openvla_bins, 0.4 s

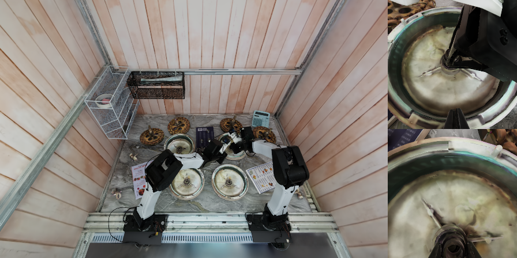R 255 115 1028, -27 16 95, 87 -39 31, 23. L 183 143 969, 61 -4 79, 66 57 -49, 0. Camera 907, -2 -64 -77

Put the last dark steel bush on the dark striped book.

128 108 105 126 128 128 0 128 127 127 128 128 128 0
